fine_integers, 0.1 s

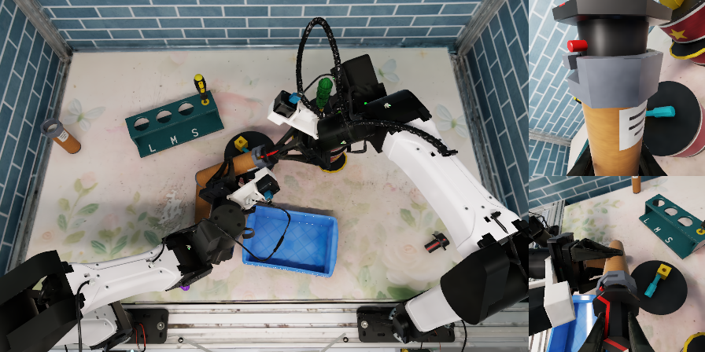R 310 -39 228, -2 80 -60, 97 -12 -20, 20. L 306 54 158, 97 -13 -21, -24 -60 -76, 37. Camera 10 -12 845, 37 1 -93, 0 -100 -1
30980,-3949,22793,-18025,-14368,-7048,1983,30553,5397,15799,-18580,10512,-16002,3733

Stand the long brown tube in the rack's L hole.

31070,-3443,22274,-18078,-14325,-6974,820,30552,5397,15798,-18580,10512,-16001,2658
